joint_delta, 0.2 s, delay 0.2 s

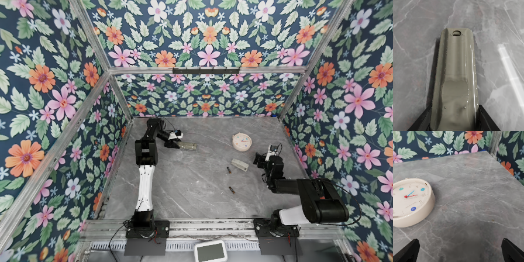R joints 1 83 16 42 11 8, 357 -334 80, 89 -19 -42, -22 -98 -3, 95. L joints 1 159 141 -81 50 103, 491 190 13, -10 -75 -65, -99 13 0, 49. Camera -127 73 901, 64 0 -77, -1 -100 0

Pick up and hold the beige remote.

R521471521421516530461 L497499522469504504480
